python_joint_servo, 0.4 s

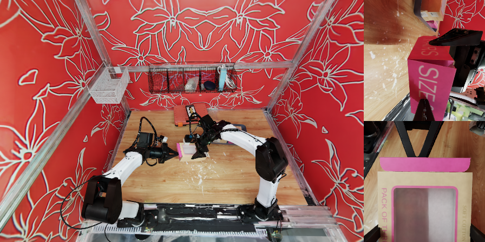R joints 34 108 86 -48 -40 -59, 290 20 145, -14 70 -70, 98 19 -1, 90. L joints -12 79 45 -20 59 -44, 264 103 161, 12 -90 -41, 12 -40 91, 0. Camera -135 55 868, 67 1 -74, -3 -100 -4
right.servo_j([0.599, 1.883, 1.501, -0.832, -0.701, -1.027])
right.gripper.move(0.090)
left.servo_j([-0.201, 1.380, 0.791, -0.358, 1.034, -0.769])
left.gripper.move(0.000)

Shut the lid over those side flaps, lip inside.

right.gripper.move(0.087)
left.servo_j([-0.240, 1.401, 0.807, -0.249, 1.008, -0.847])
